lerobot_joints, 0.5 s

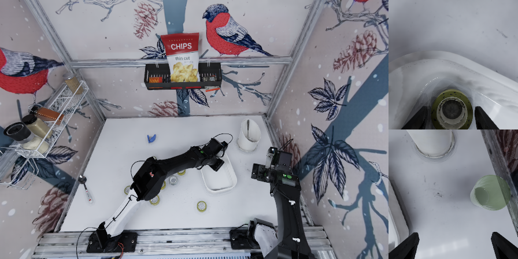R joints -19 55 44 -45 -2 -3, 241 -377 143, 53 -13 -83, -25 -97 -1, 85. L joints -52 142 117 -30 -1 -3, 371 -180 27, 36 -43 -83, -77 -64 0, 55. Camera -115 -51 886, 64 -1 -77, -2 -100 -1
{"right_j1.pos": -19.0, "right_j2.pos": 54.7, "right_j3.pos": 43.9, "right_j4.pos": -45.4, "right_j5.pos": -1.8, "right_j6.pos": -3.3, "right_grip.pos": 100, "left_j1.pos": -52.0, "left_j2.pos": 142.2, "left_j3.pos": 117.0, "left_j4.pos": -30.4, "left_j5.pos": -1.0, "left_j6.pos": -2.8, "left_grip.pos": 64}

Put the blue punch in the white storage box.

{"right_j1.pos": -19.0, "right_j2.pos": 54.7, "right_j3.pos": 43.9, "right_j4.pos": -45.4, "right_j5.pos": -1.8, "right_j6.pos": -3.3, "right_grip.pos": 100, "left_j1.pos": -46.4, "left_j2.pos": 131.7, "left_j3.pos": 120.6, "left_j4.pos": -46.2, "left_j5.pos": -5.5, "left_j6.pos": -11.0, "left_grip.pos": 65}
